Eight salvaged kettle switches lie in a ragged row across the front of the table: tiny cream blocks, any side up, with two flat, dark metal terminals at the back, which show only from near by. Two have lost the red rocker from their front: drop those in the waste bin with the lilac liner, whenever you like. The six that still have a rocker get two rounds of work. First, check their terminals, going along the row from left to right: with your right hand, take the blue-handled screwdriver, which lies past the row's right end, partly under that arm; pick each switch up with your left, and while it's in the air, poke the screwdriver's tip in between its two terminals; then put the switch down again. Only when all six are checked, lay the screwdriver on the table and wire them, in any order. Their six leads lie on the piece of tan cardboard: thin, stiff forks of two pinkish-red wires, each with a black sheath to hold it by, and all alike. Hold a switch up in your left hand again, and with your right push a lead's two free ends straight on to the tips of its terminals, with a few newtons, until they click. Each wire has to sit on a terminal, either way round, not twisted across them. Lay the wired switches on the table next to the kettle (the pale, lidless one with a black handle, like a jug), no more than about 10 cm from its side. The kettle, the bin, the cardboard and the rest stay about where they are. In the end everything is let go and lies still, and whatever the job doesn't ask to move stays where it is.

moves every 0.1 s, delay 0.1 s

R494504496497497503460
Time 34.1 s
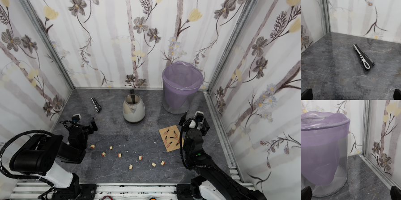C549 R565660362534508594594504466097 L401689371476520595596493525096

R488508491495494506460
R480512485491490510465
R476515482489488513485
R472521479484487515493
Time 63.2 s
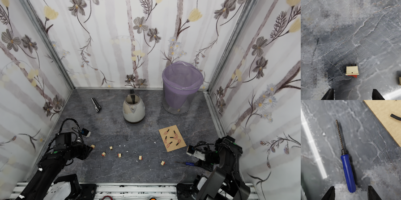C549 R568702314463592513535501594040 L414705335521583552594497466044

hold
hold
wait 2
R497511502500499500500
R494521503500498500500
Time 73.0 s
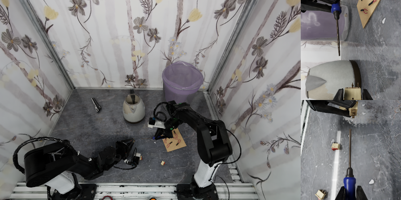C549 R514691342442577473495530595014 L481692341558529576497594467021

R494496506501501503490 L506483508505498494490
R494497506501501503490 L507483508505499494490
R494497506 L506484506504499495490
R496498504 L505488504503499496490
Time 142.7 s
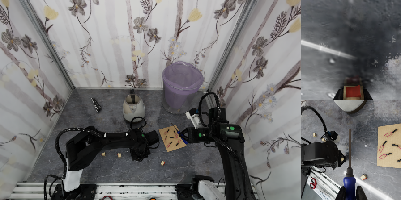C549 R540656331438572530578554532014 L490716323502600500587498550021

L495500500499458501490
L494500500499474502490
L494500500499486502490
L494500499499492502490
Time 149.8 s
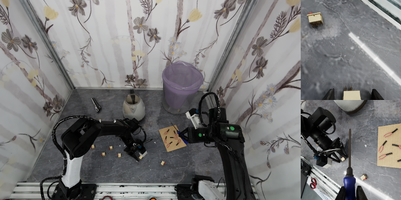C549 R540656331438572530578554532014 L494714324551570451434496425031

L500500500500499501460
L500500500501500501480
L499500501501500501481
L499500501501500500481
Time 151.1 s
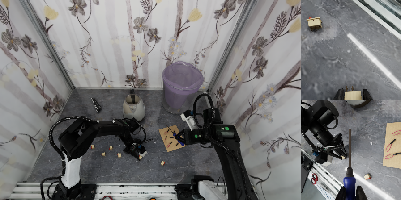C549 R533661328434572522574555539014 L493707325554570454434501425021

R472521504509489497490 L489451532522496465490
R470522507510489496490 L489461532526498462490
R469522510511489497490 L494462537531500459490
R468520514512490497490 L498458542537503459490
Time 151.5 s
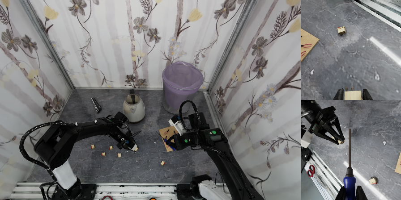C549 R523669325432572513566552554014 L486697333575559471445533423021

R467520516512490498490 L498455544540504460490
R469516519511492498490 L497453543544506462490
R470513521511494499490 L496452541546507464490
R474507523510498499490 L504454529537507473490
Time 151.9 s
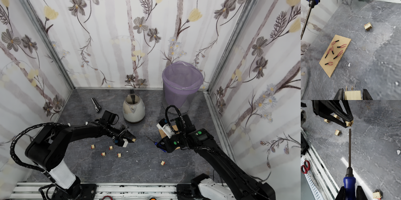C549 R511677326432573507559548565014 L483688346593536490464576445021

R477504523508501500490 L512458517526507481490
R486500520507503500490 L513470507515506489490
R493497516507503500490 L508479504509505493490
R497494513507503500490 L506483503506503495490
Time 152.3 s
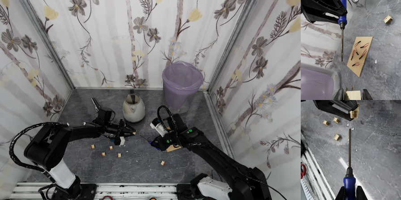C549 R507679329433573508559546566014 L484683348595529491470585457021

R498494510506502500490 L504484505505503495490
R498495509505502500490 L504485505505502496490
R499495508505502500490 L504485505505502496490
R499495507504501500490 L504487505504502497490
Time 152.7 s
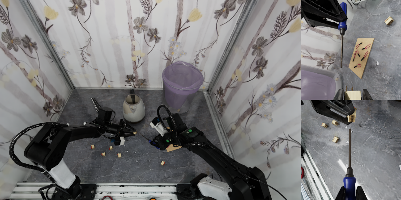C549 R507679330433573510559545567014 L485682348596528491471586459021

R499495505503501501490 L503489504503501497490
R499496503 L502494502
R499496502
R500497501
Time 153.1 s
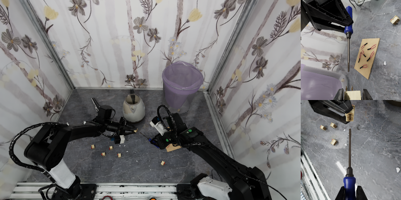C549 R507679332433573512560544567014 L486678349596525491473588462021

R500497500
R500498500
R500498500 L499502499
hold
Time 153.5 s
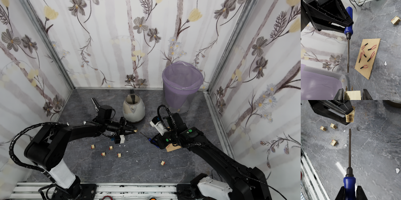C549 R507678332433573513560544567014 L486679349596525491473588461021

L499502499
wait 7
R497500502500499499490
R495501503499499499490
R495502505
R494506504497499498490
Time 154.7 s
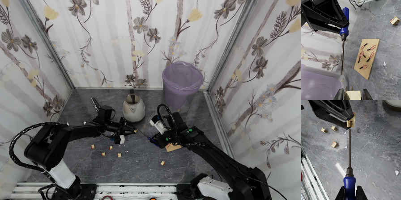C549 R506677333432572513559543568014 L486679349596525490473588461021

R494506504497499498490
R494505503498499498490
R497505501
R498505500
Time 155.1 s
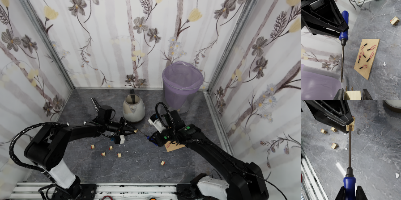C549 R505677334433573512559544568014 L486679349596525490473588461021

R499506500
R499506500
R499506500
R500505500
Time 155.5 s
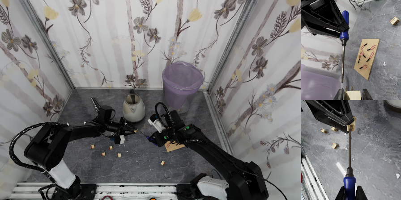C549 R504678334433573511559544568014 L486679349596525490473588461021

R500503500
hold
hold
hold
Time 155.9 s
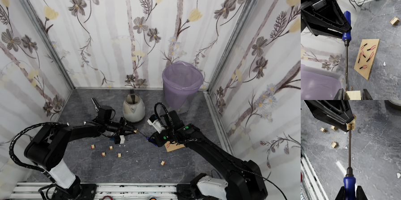C549 R504678334433574511559544568014 L486679349596525490473588461021

hold
hold
R500502500
hold
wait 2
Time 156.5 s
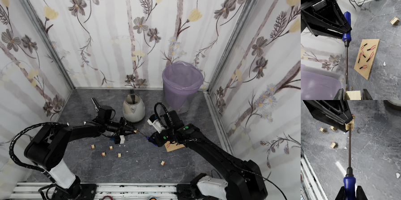C549 R504678334434574511560543568014 L486679349596525490473588461021

hold
hold
R500502499
R501502499
R501502499
R501502499
R501502499
R501502499
R501501499
R501501499
hold
hold
hold
hold
hold
R500501499499500500490
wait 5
R499501500
R498501501498499500490
R497500502
R495498503
R495494503
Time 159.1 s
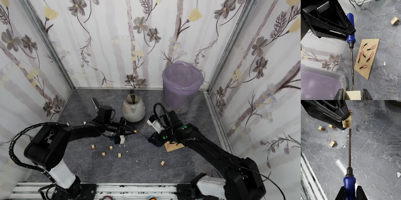C549 R504681334435575509560544566014 L486679349596525491473588461021

R494491504
R495490504
R495489504502499502490
R495488504502499502490
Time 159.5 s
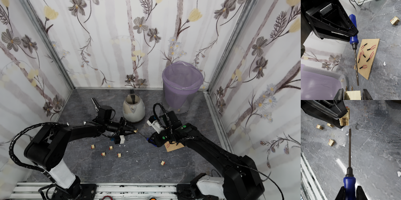C549 R504682334435576508561545566014 L486679349596525491473588461021

R495488504502499502490
R496490503
R498496500
R499499498
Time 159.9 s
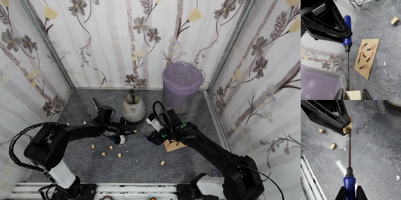C549 R503679336434574510560544567014 L486679349596525491473588461021

R499500498
hold
hold
hold
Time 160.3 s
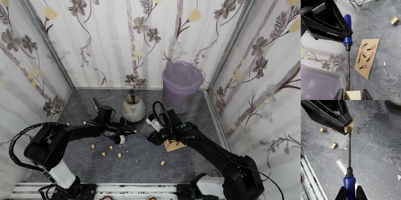C549 R503679335434575509559545567014 L486679349596525491473588461021

hold
R504499498
R508499496
R518497492501501500490 L496504500497498502490
R527495488 L492508500494496503490
R544491489501509500490 L496513490481489510490
R556491490500516499490 L502517482469482516490
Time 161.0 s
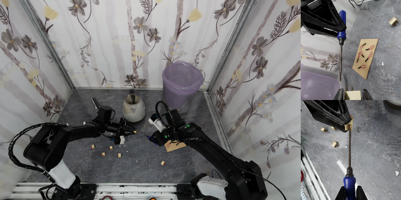C549 R509675334433573513561544566014 L485681348596528492471585456021

R563492492498523498490 L508518477460475520490
R564493494497526498490 L511519476456471522490
R564495495495529498490 L510523478454465522490
R564497497494531498490 L507527480453461523490
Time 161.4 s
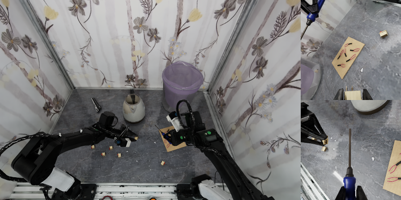C549 R529668335439572533577543548014 L489684338589545498470557423021

R562495497494532499490 L507529480455456521490
R561491499495532499490 L506529481457453520490
R552489500497528499490 L505531483462449516490
R543490500497524499490 L505530486466447514490
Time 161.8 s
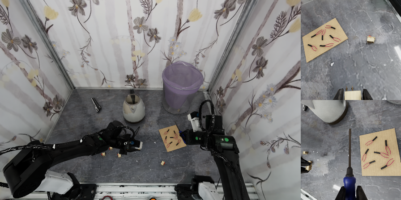C549 R550664337455573551588545514014 L493694326574567507499511401021

R525496497497514499490 L502533494478458509490
R514500497498508499490 L501534502488471504490
R507503497498504499490 L499535509495481501490
R506503498499503499490 L503531512500488498490
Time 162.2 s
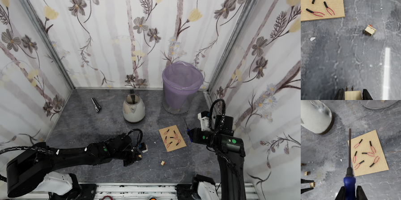C549 R553663337458573553589545508014 L491706322564576513524496403021

R506503498499503499490 L509519513503493495490
R505502498500503498490 L513512513505496494490
R504502499 L513508511505498494490
R503502499 L512507510505499494490
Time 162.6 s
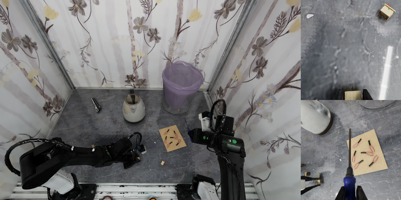C549 R554662336459573554589545506014 L490714323563576516529495405021

R503503500 L510503508504499495490
R502503500 L509500507504499495490
R501503500 L506500506503499497490
R501503500 L506500505503499497490
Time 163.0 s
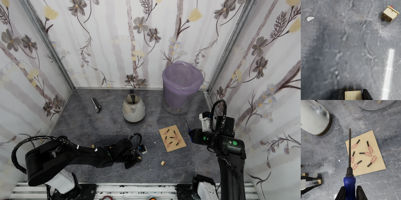C549 R554662336461574555590543506014 L491714324565574517529496404021

R500502500 L506500505502499498490
R500502500 L506500505502499498490
R500502500 L504500504
L503500503
